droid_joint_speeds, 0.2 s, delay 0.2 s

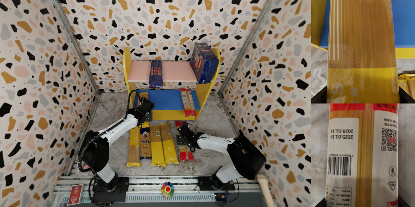R joints 37 88 38 -17 16 33, 272 -155 14, 47 1 -88, 2 -100 0, 77. L joints -33 94 74 -38 -24 -26, 381 134 159, 63 6 -77, 2 -100 -7, 80. Camera -126 59 880, 65 -2 -76, -1 -100 1

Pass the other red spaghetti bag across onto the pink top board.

[0.00, 0.00, 0.00, 0.00, 0.00, 0.00, 0.61, 0.15, 0.42, 0.47, -0.10, 0.10, 0.11, 0.58]
